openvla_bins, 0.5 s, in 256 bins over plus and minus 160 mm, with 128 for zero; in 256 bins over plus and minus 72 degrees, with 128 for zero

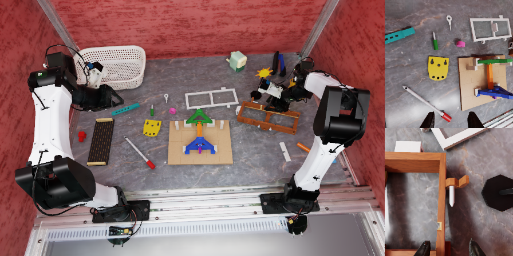R 329 -100 939, -44 23 87, 39 -82 42, 36. L -256 -85 728, 44 6 89, 89 -15 -43, 33. Camera 831, -2 -49 -87

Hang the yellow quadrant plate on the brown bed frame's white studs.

128 128 128 128 128 128 0 128 128 128 128 128 128 96
